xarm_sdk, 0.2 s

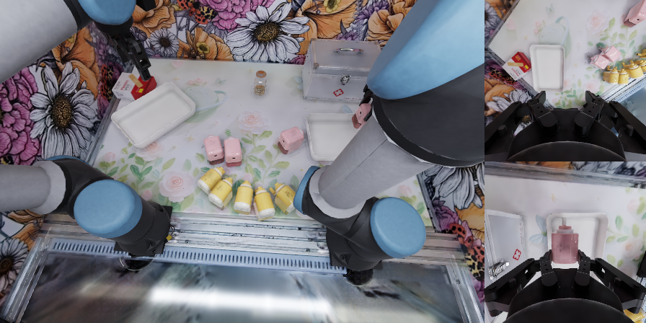R 396 -366 123, 0 1 -100, -100 -7 0, 51. L 330 304 304, -1 3 -100, -66 -75 -1, 85. Camera -120 10 689, 47 3 -88, 7 -100 0
right.set_servo_cartesian([396.5, -365.6, 122.7, -179.8, 0.3, -85.9])
right.set_gripper_position(506)
left.set_servo_cartesian([329.9, 303.7, 304.2, -179.2, 1.5, -41.4])
left.set_gripper_position(849)

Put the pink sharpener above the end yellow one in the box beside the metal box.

right.set_servo_cartesian([396.6, -365.0, 109.4, -179.9, 0.4, -85.8])
right.set_gripper_position(106)
left.set_servo_cartesian([329.9, 303.8, 304.1, -179.2, 1.6, -41.4])
